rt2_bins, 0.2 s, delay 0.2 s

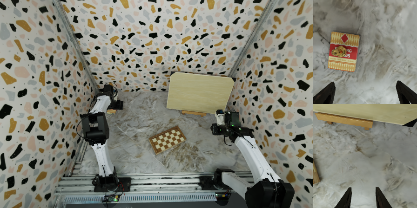R 281 -320 158, 57 0 -82, 0 -100 0, 36. L 500 357 95, 39 1 -92, 0 -100 -1, 89. Camera -117 75 888, 63 -3 -77, -2 -100 2

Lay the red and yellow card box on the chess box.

0 128 128 128 128 128 128 156 133 139 128 128 128 125 20
